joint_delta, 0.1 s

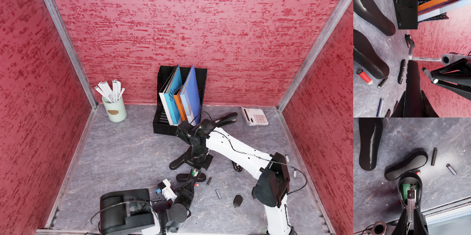R joints 47 118 111 -85 -6 76, 254 -12 148, -9 3 -100, -50 -87 2, 9. L joints -75 103 18 74 -48 -99, 209 7 107, 89 -45 -13, 11 -6 99, 20. Camera -111 81 910, 65 -1 -76, -1 -100 1

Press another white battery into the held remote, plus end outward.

R500491488498475484491 L493501504503504501480
